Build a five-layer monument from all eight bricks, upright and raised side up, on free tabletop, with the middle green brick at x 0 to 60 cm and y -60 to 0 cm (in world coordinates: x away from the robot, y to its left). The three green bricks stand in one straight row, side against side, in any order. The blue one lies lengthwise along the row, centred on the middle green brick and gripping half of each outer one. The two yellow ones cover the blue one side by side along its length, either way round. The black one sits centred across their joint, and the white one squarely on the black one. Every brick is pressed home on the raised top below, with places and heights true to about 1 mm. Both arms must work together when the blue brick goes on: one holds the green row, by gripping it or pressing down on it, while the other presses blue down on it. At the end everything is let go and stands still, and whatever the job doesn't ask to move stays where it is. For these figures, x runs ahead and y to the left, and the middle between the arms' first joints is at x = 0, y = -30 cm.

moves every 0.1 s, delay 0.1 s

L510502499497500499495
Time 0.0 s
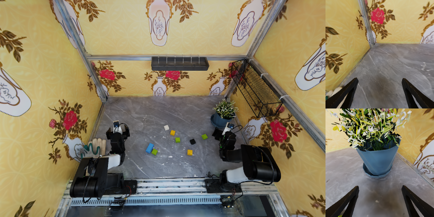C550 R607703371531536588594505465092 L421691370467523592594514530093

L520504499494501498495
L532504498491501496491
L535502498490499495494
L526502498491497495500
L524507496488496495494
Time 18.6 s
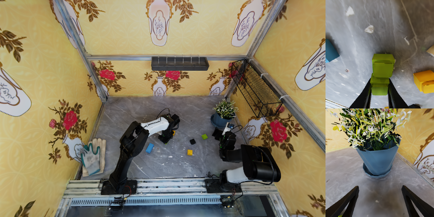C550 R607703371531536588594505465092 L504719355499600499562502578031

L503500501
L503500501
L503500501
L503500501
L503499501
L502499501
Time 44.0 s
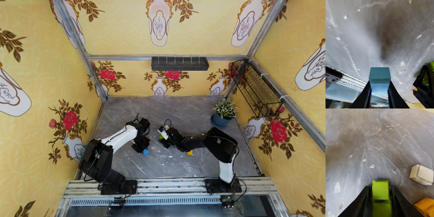C550 R496720363444567549565499576052 L468708333514598487564501577031

R497497503500501500495
R497497504500501500489
R498497504500501500492
R498498503500500501476
R499500501500500500480
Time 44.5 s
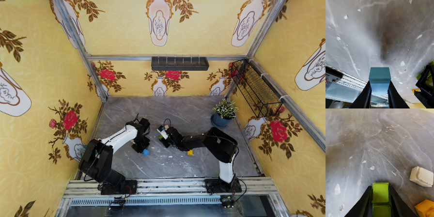C550 R495719363444567549565499576035 L468708333514598487564501577031

R500500500500500500489
R500500500500500500490
R500500500500500500517
R500500500500500500517
R506500494502500502512
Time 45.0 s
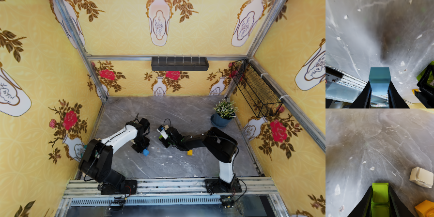C550 R495720363444567549565499576046 L468708333514598487564501577031

R513499489504500505500
R517499486505500506500
R517496486505500506500
R512496490503500504500
R507496494502500502500
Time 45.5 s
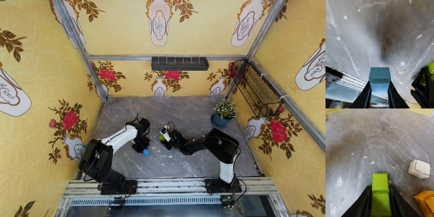C550 R499720360440562551565499576046 L468708333514598487564501577031

R505496496
R504496496
R505496497501500501493
R505496497501500501493
R503496498501500501476
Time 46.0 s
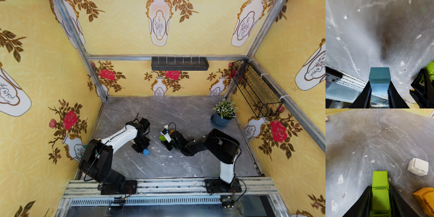C550 R500720359440561552565500576040 L468708333514598487564501577031

R501496499501499501480
R499496500501500501489
R499497500501500501490
R499497501501500501517
R499497502501500501517
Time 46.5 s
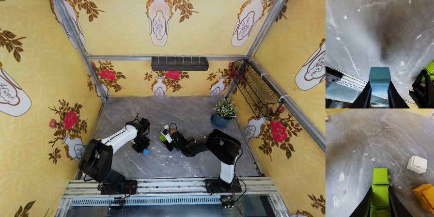C550 R501720358440561552565500576032 L468708333514598487564501577031

R507497495504500504512
R513497488506500507500
R517497485508500508500
R511496491507500507500
R508496494506500507500
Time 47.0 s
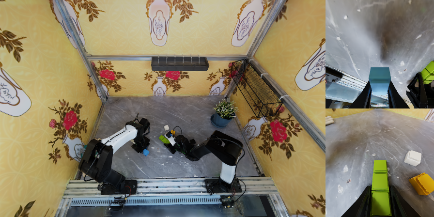C550 R505720354437555554565500576046 L468708333514598487564501577031

R507496496505500506500
R506496496505500506500
R504497496505500505500
R503497497505500505500
R502500498503500503500
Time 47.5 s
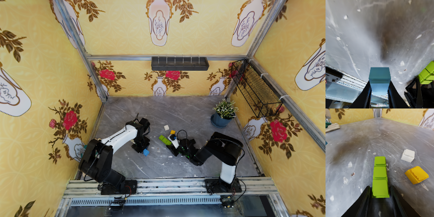C550 R509718351433548557565500576046 L468708333514598487564501577031

R502503500
R500504500
R501506500
R501508499
R502508500
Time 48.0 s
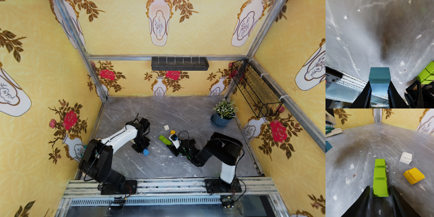C550 R509717351432544559565500576046 L468708333514598488564501577031

R501507500
R501505500500500499493
R500503500500500500493
R500501500500500500460
R500500500500500500460
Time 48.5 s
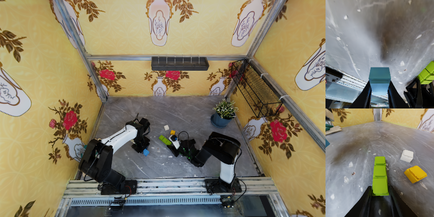C550 R509719351432545558565499576035 L468708333514598488564501577031

R500500500500500500470
R500500500500500500470
R499500500500500500470
R499501501
R498501502
R498501502
R497501502
R497501502
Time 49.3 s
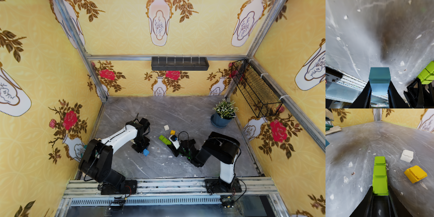C550 R509719351432545558565499576030 L468708333514598488564501577031

R497501502
R498501502
R498502502
R498501502
R498501501
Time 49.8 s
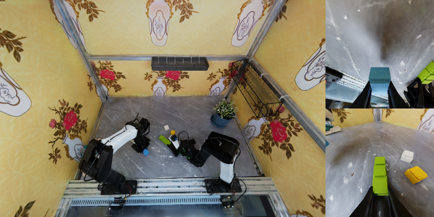C550 R509719352432545559565499576030 L468708333514598488564501577031

hold
hold
hold
L507500506
L515500513
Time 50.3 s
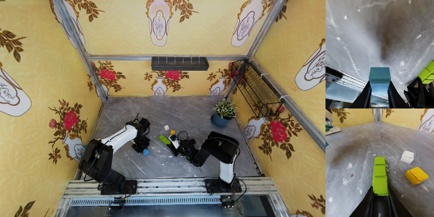C550 R508719352432545559565499576030 L469707333514598488564501577031

L525501522501500499490
L530502526
L527502523
L529501525
L530501526
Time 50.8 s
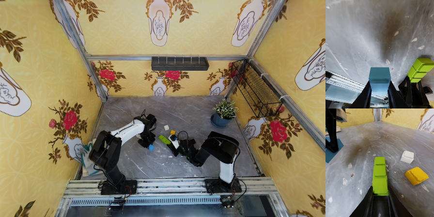C550 R508719352432545559565499576030 L479708342513598488566500575031

L534501529501498498490
L523502518
L523503515
L523503515
L527504518
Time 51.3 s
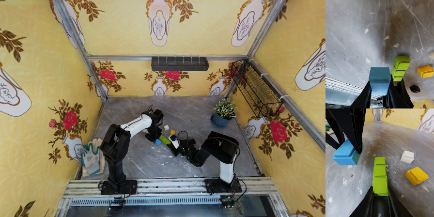C550 R508719352432545559565499576030 L490708353515598491565497576031

L519504511
L515505505498499499490
L513505501
L515506502
L514507502
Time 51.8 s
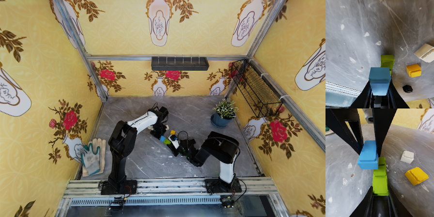C550 R508719352432545559565499576030 L496708358515598492565496576031

L512507501
L508505499
L507505497
L508507496
L509508496
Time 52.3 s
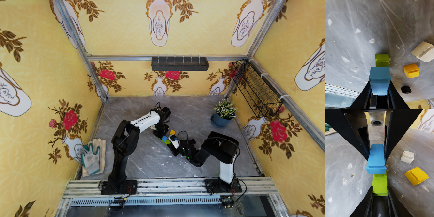C550 R508719352432545559565499576030 L499710359515598491565497576031

L509509496
L508507498
L507505500
L506504500
L505504500
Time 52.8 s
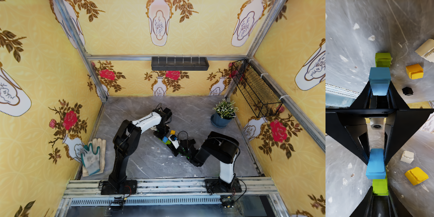C550 R508719352432545559565499576030 L500711358514599490565498576031

L505503500
L505503500
L504503500
L503503500
L502501500
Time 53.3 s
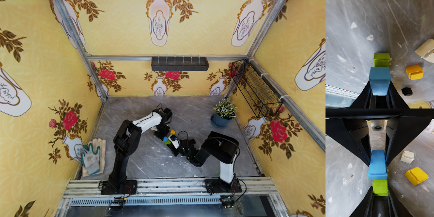C550 R508719352432545559565499576030 L501712358515598490565498576031

hold
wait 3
L501501499
L502501499501500500490
L502501498
L502502498501500499490
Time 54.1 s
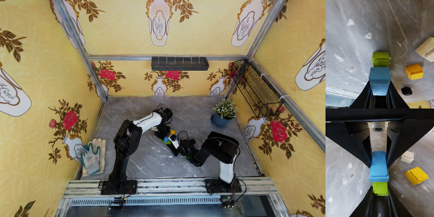C550 R508719352432545559565499576030 L502712358516598490565497576031

L500502498
L499503497501500499490
L498503496
L498502496
L498499497
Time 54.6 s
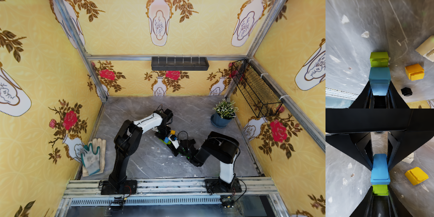C550 R508719352432545559565499576030 L503713358517598491565496576031

L498499498
L498500498
L498501498
L498501498
L498501498
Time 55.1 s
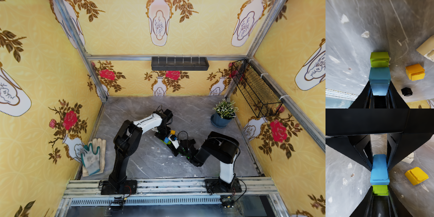C550 R508719352432545559565499576030 L503714357517598492565495576031

L498500498
L498501498
L498501498
L498500498
L499501498
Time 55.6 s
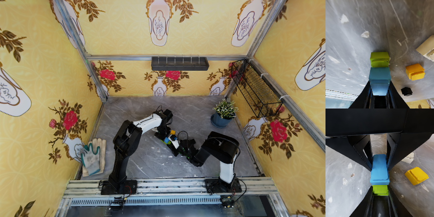C550 R508719352432545559565499576030 L503714357518598492565494576031

L499501498
L499501498
L499500498
L499500499
L499500499
L499500499
L500504500
L501506501
L502508502499500502490
L502510502
L502513502498500502490
L502513502
L502515501498500502490
L502516502498500502490
L502516502497500502490
L502516502497500503490
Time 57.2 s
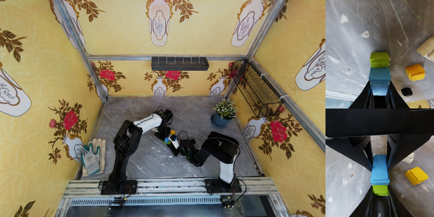C550 R508719352432545559565499576030 L503714357517598492565495576031

L502516502497500503490
L502516502498500502490
L502514501
L502513501
L502512502
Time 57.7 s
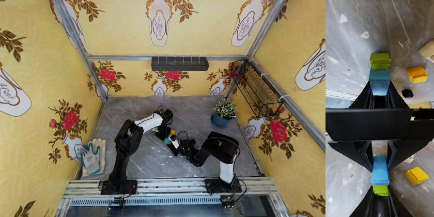C550 R508719352432545559565499576030 L503715357516598490564497576031

L502512501
L502512501
L502512501
L502512501
L502512501
L502512502
L502512502
L502512501
L502512501
L502512501
L502512502
L502512502
L501505501
L500497500500500500490
R501501500500500500524 L500497500
R501500500500500500524 L500498500
R504498497500500500521 L500497500
R504493494 L500497500
R506481495499501499500 L500497500500500500538
R505468498498502497500 L500497500500500500538
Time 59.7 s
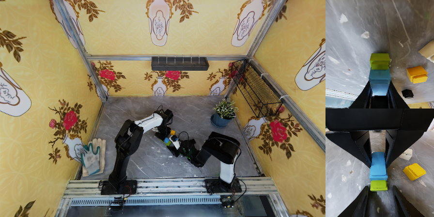C550 R511720350435548558566499575053 L503715357516598490564497576036

R507456502496505495500 L501494501500500500532
R509449505494507494500 L502490503
R509456506493508494500 L503488505
R519465505490510491500 L504482507
R528472503487511488500 L505479507
